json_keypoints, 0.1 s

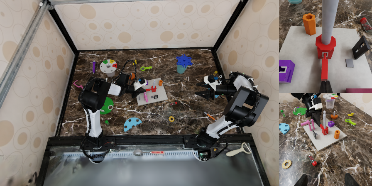R 268 -290 174, 31 86 -40, 94 -34 0, 57. L 339 22 33, 14 -84 -53, -98 -19 5, 0. Camera -150 43 923, 47 1 -88, -2 -100 -2
{"right": {"points": [230.1, -393.1, 222.2, 231.7, -276.7, 174.1, 304.0, -303.1, 174.1]}, "left": {"points": [322.2, 122.7, 96.1, 328.9, 20.0, 33.6, 348.5, 23.9, 32.5]}}

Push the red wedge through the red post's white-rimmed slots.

{"right": {"points": [222.3, -372.6, 214.9, 211.7, -263.2, 153.2, 287.0, -281.8, 155.9]}, "left": {"points": [310.2, 164.7, 115.7, 310.6, 60.2, 54.1, 344.8, 67.3, 52.2]}}
